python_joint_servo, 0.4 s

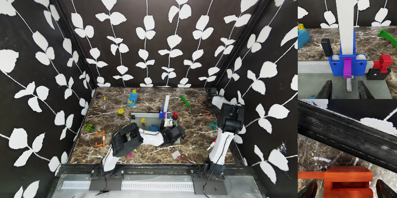R joints -11 124 90 -34 23 51, 465 -469 49, 26 -45 -86, -92 -39 -8, 85. L joints -68 117 69 6 -62 -37, 310 -66 121, 95 1 -32, 1 -100 -2, 37. Camera -124 59 883, 63 0 -77, 1 -100 1
right.servo_j([-0.190, 2.166, 1.564, -0.586, 0.396, 0.897])
right.gripper.move(0.085)
left.servo_j([-1.187, 2.038, 1.200, 0.108, -1.085, -0.640])
left.gripper.move(0.037)

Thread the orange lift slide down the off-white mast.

right.servo_j([-0.192, 2.174, 1.554, -0.578, 0.387, 0.889])
left.gripper.move(0.038)
